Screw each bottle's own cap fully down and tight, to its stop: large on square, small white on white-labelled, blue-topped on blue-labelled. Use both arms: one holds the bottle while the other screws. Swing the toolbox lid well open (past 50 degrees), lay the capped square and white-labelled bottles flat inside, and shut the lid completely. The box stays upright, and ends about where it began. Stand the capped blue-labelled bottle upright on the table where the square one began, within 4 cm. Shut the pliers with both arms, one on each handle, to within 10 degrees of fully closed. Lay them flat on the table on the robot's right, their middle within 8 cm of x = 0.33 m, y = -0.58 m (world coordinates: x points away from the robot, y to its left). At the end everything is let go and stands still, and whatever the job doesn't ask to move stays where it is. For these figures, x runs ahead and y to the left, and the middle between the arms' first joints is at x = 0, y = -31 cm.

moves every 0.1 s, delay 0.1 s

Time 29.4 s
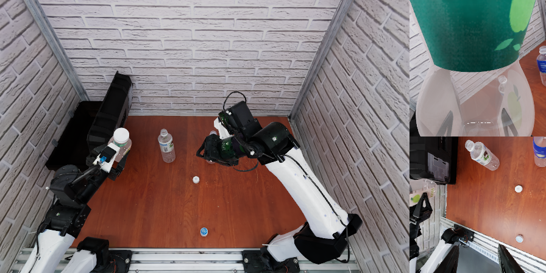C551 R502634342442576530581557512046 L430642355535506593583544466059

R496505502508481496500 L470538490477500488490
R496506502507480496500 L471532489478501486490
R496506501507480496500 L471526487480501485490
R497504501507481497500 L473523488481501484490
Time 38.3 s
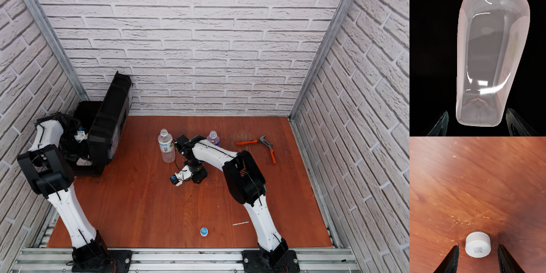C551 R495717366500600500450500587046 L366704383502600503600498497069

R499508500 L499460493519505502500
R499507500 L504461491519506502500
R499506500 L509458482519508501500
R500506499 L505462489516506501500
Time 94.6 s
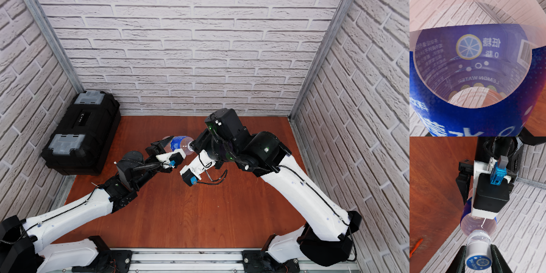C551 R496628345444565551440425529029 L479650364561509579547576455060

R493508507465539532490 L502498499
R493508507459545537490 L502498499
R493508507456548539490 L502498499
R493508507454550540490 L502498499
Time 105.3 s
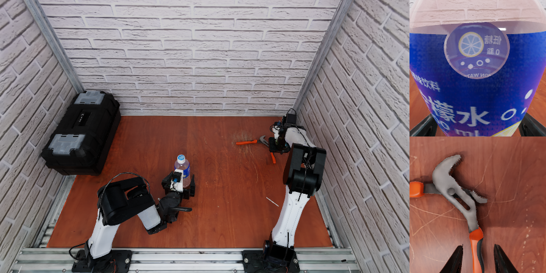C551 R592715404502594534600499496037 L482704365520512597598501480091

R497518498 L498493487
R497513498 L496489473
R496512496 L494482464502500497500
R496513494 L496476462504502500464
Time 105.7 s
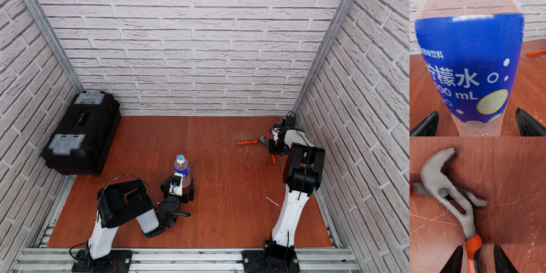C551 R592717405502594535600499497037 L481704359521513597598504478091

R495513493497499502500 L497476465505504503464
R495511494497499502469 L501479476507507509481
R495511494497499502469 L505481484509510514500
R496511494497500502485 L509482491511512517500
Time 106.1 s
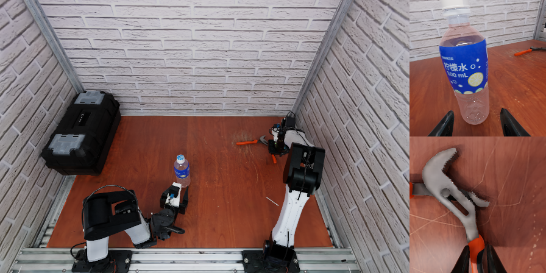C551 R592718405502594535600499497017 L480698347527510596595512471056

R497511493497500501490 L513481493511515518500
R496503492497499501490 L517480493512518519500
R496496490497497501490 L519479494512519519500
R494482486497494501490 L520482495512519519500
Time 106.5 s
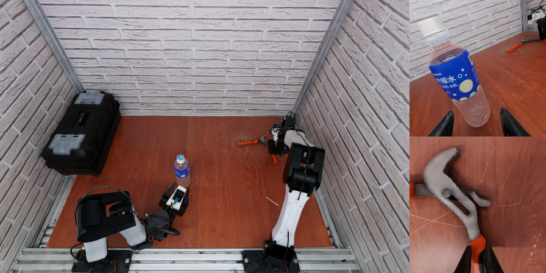C551 R592718405502594535600499497017 L483695345537508592587531462056

R492468482497491501490 L520485495512519519500
R489462477498487501490 L521489494513520521500
R488457474499484501490 L522492494513520521500
R487455477502482502490 L524494494514520521500
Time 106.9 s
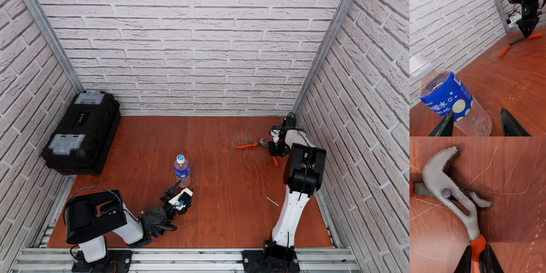C551 R591716400499596529600499505017 L487691344551506586573550453056

R487454482506481502490 L526494493515520520500
R486454485508480503490 L530494494516520518500
R484456486509479503490 L533491495517521516500
R483459486509479504490 L535493496518521515500
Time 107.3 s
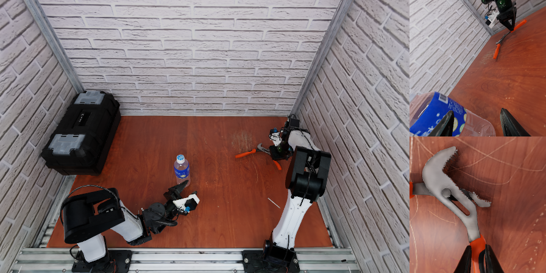C551 R589711390494597524597500524017 L494691343565507575550571450056

R483462485509479504490 L536499496519520516500
R482465484508479505490 L538505496519520515500
R482466484508478505490 L538504496520520514500
R482466484508478505490 L538501496521520512500
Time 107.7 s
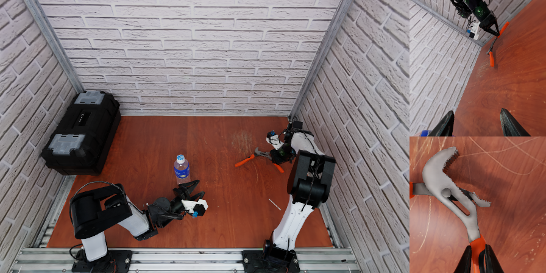C551 R586709384489597523592501540017 L502693343575508565531584455056

R481466483508479505490 L538498496522521510500
R481466482508479505490 L539498496522521509500
R480467482508479505490 L538500496522521509500
R483470488507484506490 L527499495517516506500
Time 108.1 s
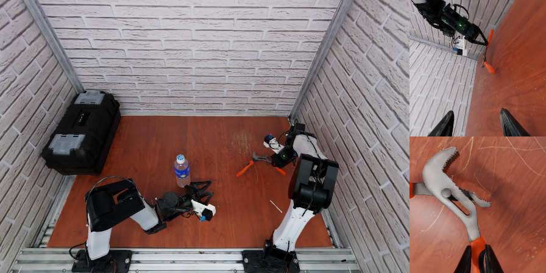C551 R584706378484596521581501559017 L514695343586506550511595470056

R483472488507486506490 L525501495515514507500
R483473489507487506490 L523504495513513507500
R483473487506487506490 L524505498513513507500
R484472491506490506490 L517506499509510506500
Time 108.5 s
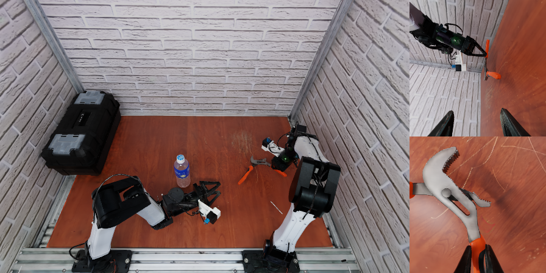C551 R583705374481596519574501567017 L519694342591505541503598481056

R485473492506491506490 L513507498508509506500
R486475492506493506490 L513506498507508505500
R485475491505493506490 L514506499506507504500
R485475491505494507490 L513506500506507504500
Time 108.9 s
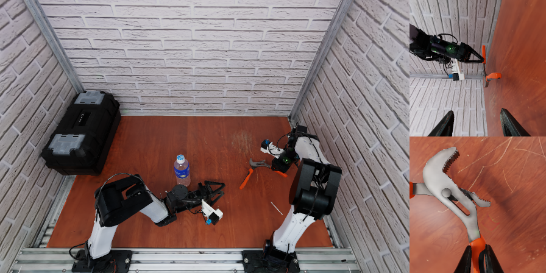C551 R582703372480596518568501573017 L523695342593507535497599489056

R485475492505494507490 L512507500505507504500
R485476491505494507490 L512506500506507504500
R485476492505495506490 L511505500505506503500
R486477493505496506490 L508505500503504503500
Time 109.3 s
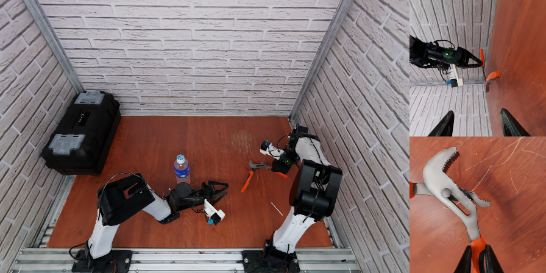C551 R581703370478596517564501577017 L526696342595508531493600495056

R487477496505497506490 L505505500501503502500
R487478497505498507490 L504504501
R487478497504499507490 L504502501
R487478497504500507490 L504501501
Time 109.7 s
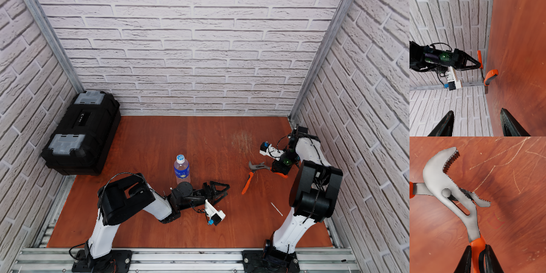C551 R581702369478596517562501579017 L527697342595510529491600497056

R489480498504500506490 L503501501
R492485500503500505490 L501502501
R495493501502500503490 L500502501
R498498503
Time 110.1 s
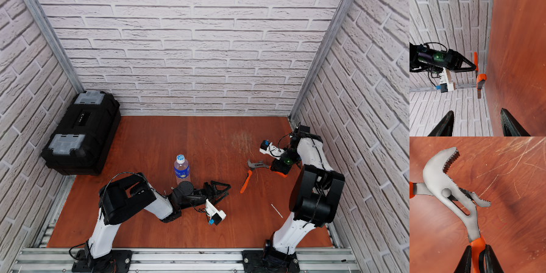C551 R578697368472594519561502579017 L528697342596510528491600497056

R501498504
R501499504
R502499503
R502499503
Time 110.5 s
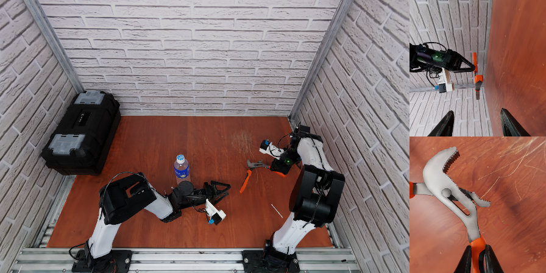C551 R577697368472594519561502579017 L528697342596510527491600497056

R501500503
R501500502
hold
hold
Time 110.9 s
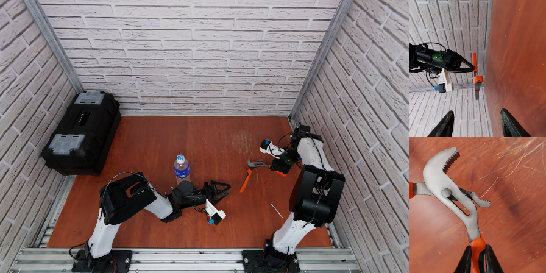C551 R578697368472594520561501579017 L528697342596510527491600497056

hold
hold
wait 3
L513502502
L526503504
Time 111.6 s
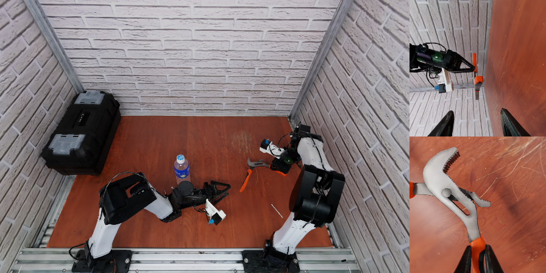C551 R578697369472594521561501579017 L528697342596509528491600497056

L535505506
L536508503
L530510500
L524511500
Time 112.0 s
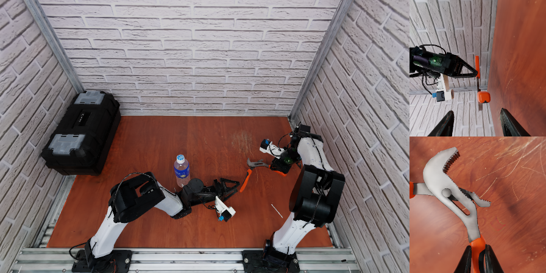C551 R578697369472594521561501579017 L540697345596507527493600499056

L515510500498499503500
L509507500
L505506498
L503504497
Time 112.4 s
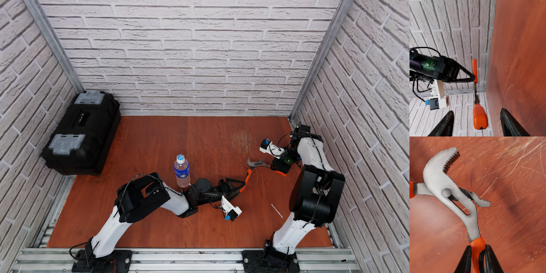C551 R578697369472594521561501579017 L543699346596508527492600498056

L502504496499500501460
L502504496499500501460
L502503496499500501470
L502503497499500501490
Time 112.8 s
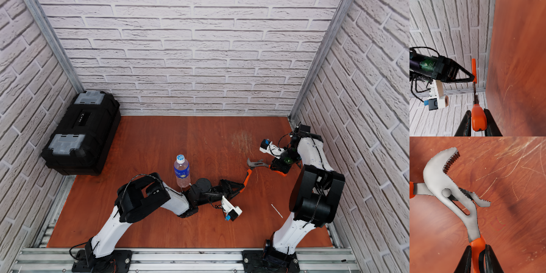C551 R578697369472594521561501579017 L544699346596509528491600498014

L501502498500500500494
L501502498500500500494
L501502498500500500494
R499501495499508500490 L500502497500498500490
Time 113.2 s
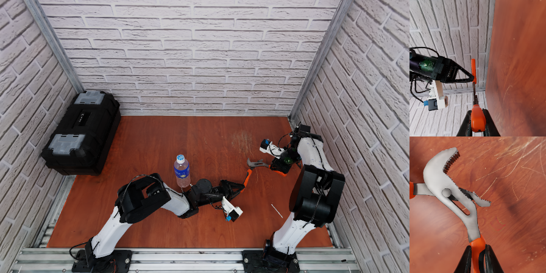C551 R578697369472594521561501579017 L544699346595509529491600498014

R498501490499515500490 L500502496500497500490
R496500486500522500490 L501501495500495500490
R496495485501526499490 L502498496501494500490
R494494487501527499490 L503498497501493500490
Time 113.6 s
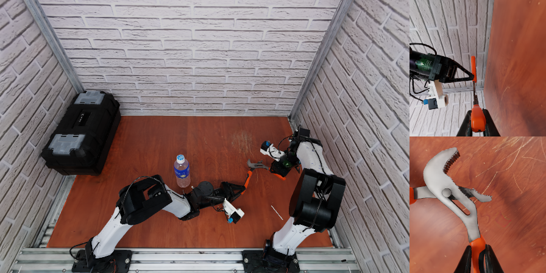C551 R577698365476594524574502567017 L545700344594510531491600496013

R493495490501527499490 L503498500501493500490
R491496491501527500490 L503498501501493500490
R491496491501528500490 L504499501501493500490
R490497492501528500490 L505499501501492500490
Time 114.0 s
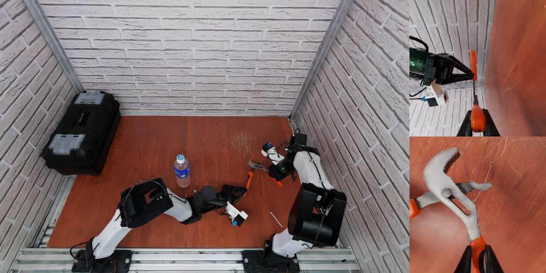C551 R574698360484594529589501546017 L546700342592509537492600496013

R490497492501528500490 L505499502501492500490
R489497493501528500490 L505499502501492501490
R488497493502528500490 L505499502501493501490
R487497493501528500490 L505499502501493501490
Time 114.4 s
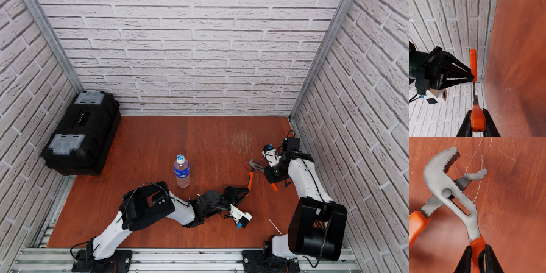C551 R571697358492595531597500524017 L548700342590509543492600495013

R487498493501528500490 L506500502501493501490
R486498494501527500490 L506500502501493501490
R486499494501527500490 L506500501501493501490
R486498495501527500490 L506500501501493501490
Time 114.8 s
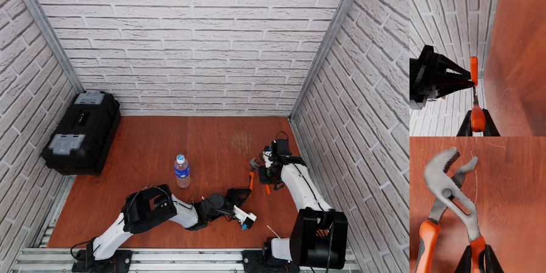C551 R566697356502595532600500495017 L550700341586509550492600495013

R486498495501528500490 L506500501501494501490
R486498496502528500490 L506500501502494501490
R486498496502528499490 L507500500502494501490
R491498498501520499490 L505499501501496501490
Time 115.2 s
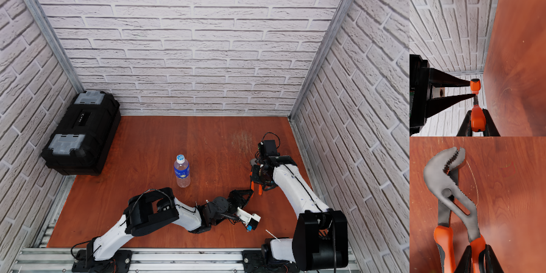C551 R562697355512594531595498470017 L552700341582509556493600494014

R493498499501513501490 L503499502
R491498501501508503490 L503499502
R490497503501504504490 L504498502
R489497504502502504490 L503498502
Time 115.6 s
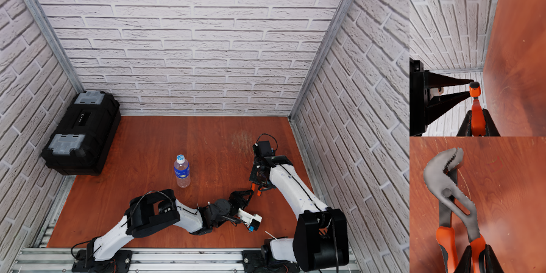C551 R563697353518594529591495460017 L552700341581509558492600494014

R488497504502501504490 L503498502
R488497504502501504490 L503498502501500500520
R488497504502501504490 L503498502501500500520
R489497505502500504490 L503498502501500500516
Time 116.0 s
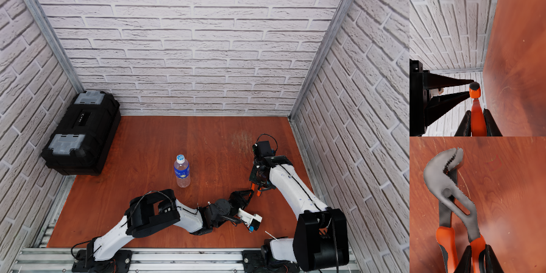C551 R560698352514595527592498460017 L553701341581510558492600494032

R499495509503501500490 L501498501
R505494510504501497490 L500497501
R506494510504501496490 L500497501
R508495511504501496490 L498497497
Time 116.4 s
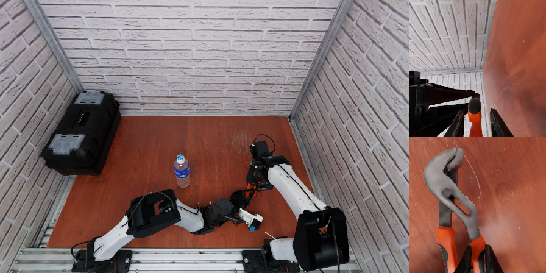C551 R558698353511595528591501459017 L553701341581510558491599495032

R509496513503501497490 L497497493
R509498516502500497490 L494497488501500499523
R510498518 L492497483501500499523
R510501518 L477493488500501500512
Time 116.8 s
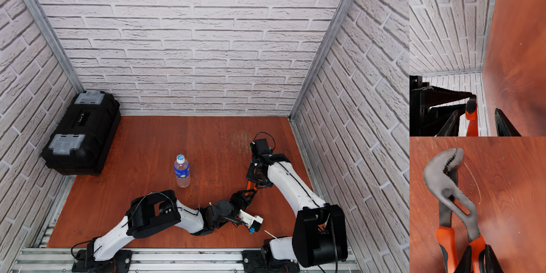C551 R560697356513595528591500458017 L553703338582512557489599495055

R509504516 L465484495500500500500
R507504512 L467476501
R504514505 L480464506501500495500
R502523501 L490463508501501495500
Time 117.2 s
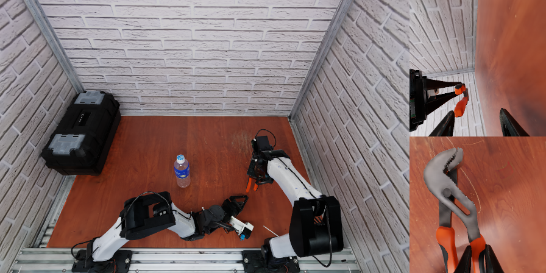C551 R561699360513595529591500458017 L544704336581517556484598493055

R501534497 L490471506500502498500
R501539492 L489478505500502501500
R501532494 L490484504
R501524498 L491486503
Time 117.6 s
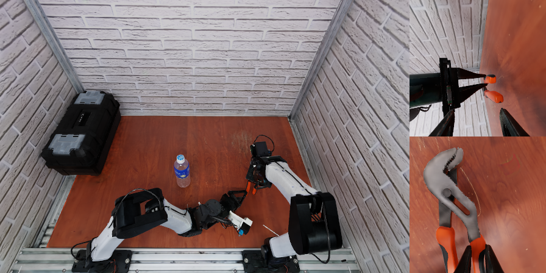C551 R561708358514595528591499458017 L543699337582516555484599494055

R500520500 L491488503499501502500
R500520498 L491487503
R500520495 L491485503
R501516495 L492485503
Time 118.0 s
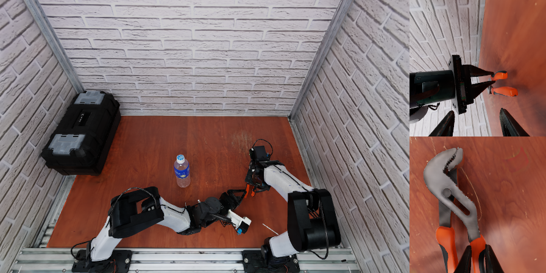C551 R561712359513594530591500458017 L542698338582519554482598493055

R501514495 L492487503500501500500
R501514495 L491486503
R501516493 L490484504500501501500
R501517492 L490483504
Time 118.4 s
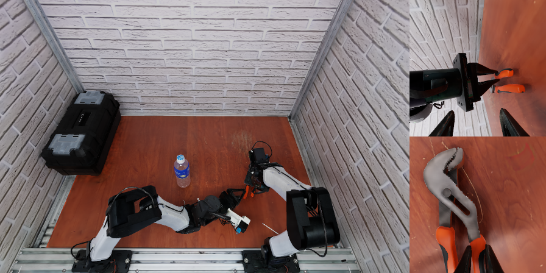C551 R561715359513594531591501458017 L541698338582521553480598493055

R501514492 L492484503
R501511494 L493487502
R501508495 L493490501
R502508494 L493490501
